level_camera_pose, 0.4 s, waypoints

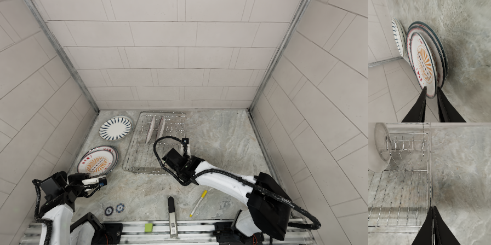R 11 691 345, 3 74 67, 100 -1 -3, 2. L -464 728 266, -11 68 73, 7 73 -67, 18. Camera 806, 1 76 65, 100 -1 0
R503673336503574567600499497002 L384682317489568573507573433018

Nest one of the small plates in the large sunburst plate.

R503673336503574567600499497000 L386685314492573568510569428018
